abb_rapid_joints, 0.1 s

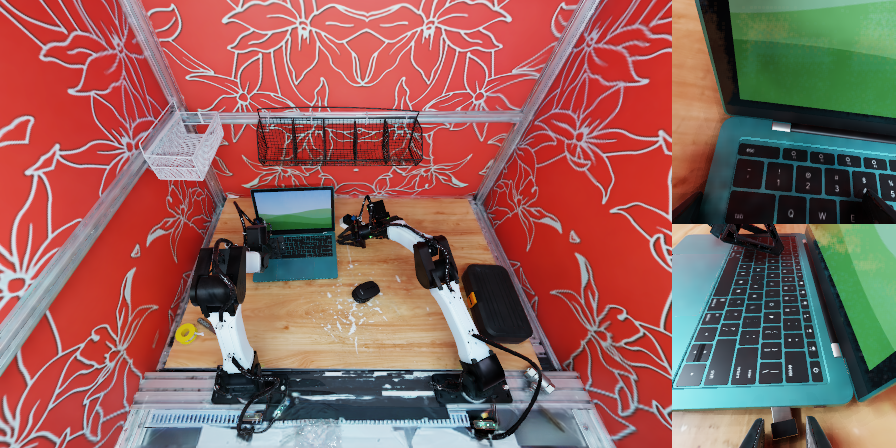R joints 22 157 128 -23 -57 -49, 507 47 15, -1 90 -44, 100 2 2, 23. L joints 4 113 54 18 1 -8, 481 325 19, 75 3 -66, 14 -98 12, 96. Camera -137 67 870, 65 0 -76, 0 -100 0
T_ROB_R: MoveAbsJ [22.1,157.2,127.6,-22.6,-57.0,-49.0], vmax, fine, tool0;
T_ROB_R: g_MoveTo 22.8;
T_ROB_L: MoveAbsJ [3.6,113.1,54.0,17.6,0.7,-8.5], vmax, fine, tool0;
T_ROB_L: g_MoveTo 96.4;

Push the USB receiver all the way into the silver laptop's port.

T_ROB_R: MoveAbsJ [22.1,157.4,127.4,-22.4,-57.2,-48.9], vmax, fine, tool0;
T_ROB_L: MoveAbsJ [1.4,113.0,54.8,17.1,4.4,-9.3], vmax, fine, tool0;
